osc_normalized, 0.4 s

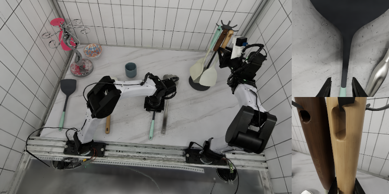R 441 -331 310, 92 39 -4, 39 -92 -2, 19. L 220 -30 39, -1 0 -100, -5 -100 0, 31. Camera -190 8 867, 51 1 -86, 6 -100 3

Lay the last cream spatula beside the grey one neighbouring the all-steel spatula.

[-0.024, 0.006, 0.018, -0.026, 0.058, 0.231, 1.00, 0.014, 0.041, 0.194, -0.226, -0.185, 0.204, 0.05]
